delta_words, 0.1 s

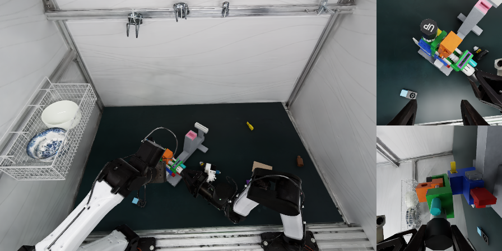R -17 751 369, -78 -2 63, -12 99 -11, 30. L -123 651 334, 9 84 53, 99 -10 -1, 59. Camera 875, 0 77 64, 100 1 0

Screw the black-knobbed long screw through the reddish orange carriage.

R away 2 tipnear 14 ccw 1 tipleft 11 open 21 L right 0 tipaway 0 close 1
